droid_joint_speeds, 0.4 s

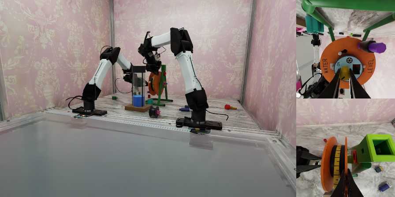R joints 54 113 109 -60 40 51, 359 9 218, 71 -11 -70, -11 -99 4, 5. L joints -6 130 99 -64 77 -89, 399 95 135, -12 -97 -23, 99 -11 -7, 20. Camera -796 -343 273, 92 33 -19, 34 -94 0

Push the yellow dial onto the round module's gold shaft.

[0.00, 0.00, 0.00, 0.00, 0.00, 0.00, 1.00, 0.01, 0.00, -0.01, 0.02, 0.01, -0.01, 1.00]
